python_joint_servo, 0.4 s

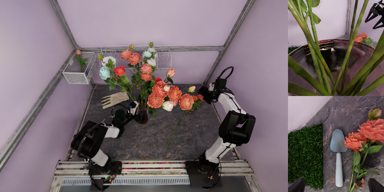R joints -16 102 83 -34 -21 26, 465 -381 169, 63 18 -75, -41 -75 -52, 86. L joints -24 91 25 63 26 1, 345 76 172, 66 -75 -6, -75 -66 1, 66. Camera -120 59 880, 63 0 -78, -1 -100 0
right.servo_j([-0.285, 1.783, 1.451, -0.601, -0.364, 0.455])
right.gripper.move(0.086)
left.servo_j([-0.413, 1.593, 0.438, 1.100, 0.448, 0.022])
left.gripper.move(0.066)

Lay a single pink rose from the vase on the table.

right.servo_j([-0.212, 1.438, 1.253, -0.346, -0.710, 0.366])
left.gripper.move(0.064)
